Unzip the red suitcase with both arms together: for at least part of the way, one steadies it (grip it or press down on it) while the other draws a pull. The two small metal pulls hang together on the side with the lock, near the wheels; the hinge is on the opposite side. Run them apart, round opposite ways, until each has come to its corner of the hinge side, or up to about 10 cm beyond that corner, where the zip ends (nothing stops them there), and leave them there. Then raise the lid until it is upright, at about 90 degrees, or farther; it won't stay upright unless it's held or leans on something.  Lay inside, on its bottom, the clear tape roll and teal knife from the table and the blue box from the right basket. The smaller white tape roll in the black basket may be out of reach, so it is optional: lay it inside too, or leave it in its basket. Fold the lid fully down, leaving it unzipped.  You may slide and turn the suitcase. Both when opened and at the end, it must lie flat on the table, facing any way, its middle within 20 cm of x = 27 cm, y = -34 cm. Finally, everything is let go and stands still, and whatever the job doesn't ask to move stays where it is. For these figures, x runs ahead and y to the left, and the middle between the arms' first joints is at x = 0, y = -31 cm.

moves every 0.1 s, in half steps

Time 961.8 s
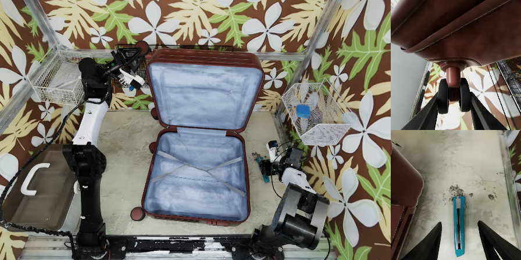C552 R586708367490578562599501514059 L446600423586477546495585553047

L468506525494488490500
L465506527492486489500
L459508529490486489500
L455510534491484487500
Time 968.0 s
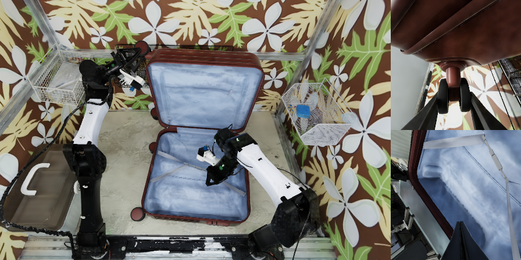C552 R510683329453585476564551558000 L446600423585474546495583556047

R407500466473480509500
R410498465474482507500
R409498467474482507500
R409504467476482508500
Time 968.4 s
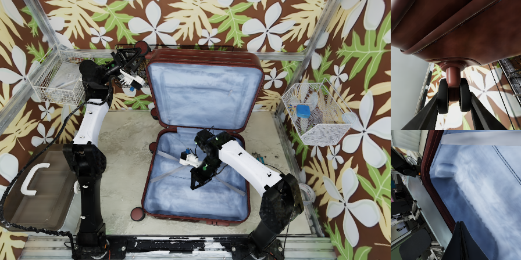C552 R496684325453580463555559559000 L446600423585474546495583556047

R409510467479484507500
R420514472481488507500
R425526472486492506500
R429540472490494506500
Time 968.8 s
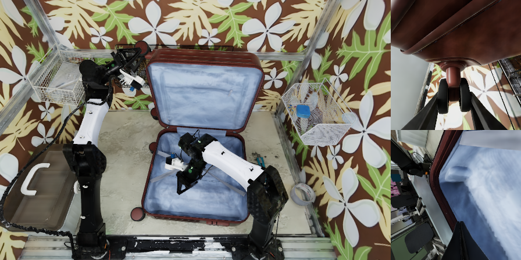C552 R483687321454576455548564559000 L446600423585474546495583556047

R445540476492496503500
R457554466491498500500
R465566458491500496500
R480562446489500495500
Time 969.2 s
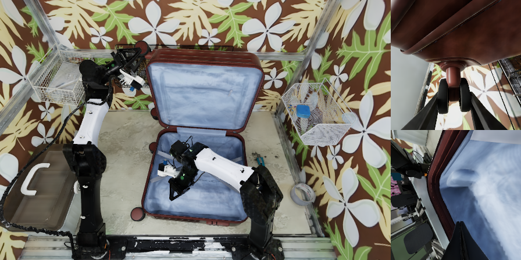C552 R477693317453575454547566559000 L446600423585474546495583556047

R487550440492498494500
R498530453493498497500 L495500502499498497500
R505510462 L491500505495496496500
R509496469 L488502506494494495500
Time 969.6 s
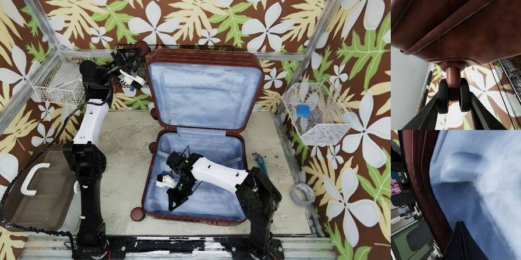C552 R476700309456575450549566557000 L446600423585474546495582557047

R509490469 L486502506490494493500
R508492464 L483504507488494492500
R510496465 L482504509486494491500
R512498466 L481506511484494492500
